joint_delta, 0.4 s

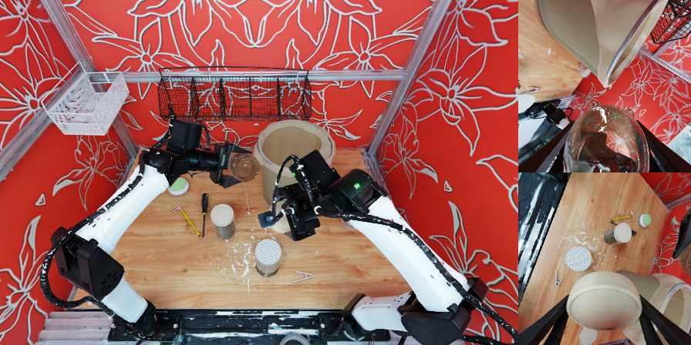R joints 39 76 92 -76 -11 -72, 205 -94 300, 25 46 -85, 86 30 42, 81. L joints -24 95 95 -36 45 -94, 351 10 336, 22 -88 -41, 59 -21 78, 79. Camera -122 -34 865, 65 0 -76, 0 -100 -1

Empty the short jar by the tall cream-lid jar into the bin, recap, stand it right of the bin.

R522543539507512522476 L493483356443621338479
